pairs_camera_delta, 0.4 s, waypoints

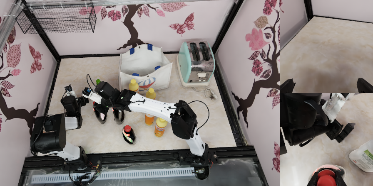R -225 57 862, -70 15 70, 30 -83 47, 23. L -390 12 1015, -30 -56 77, 95 -28 16, 89. Camera 962, -2 -50 -87

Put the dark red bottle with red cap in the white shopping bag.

R: position x=-2 y=-19 z=-32 rotation rx=+0.7 ry=-1.9 rz=+1.2 grip=-23 | L: position x=+0 y=+0 z=-1 rotation rx=+0.1 ry=-0.1 rz=+0.0
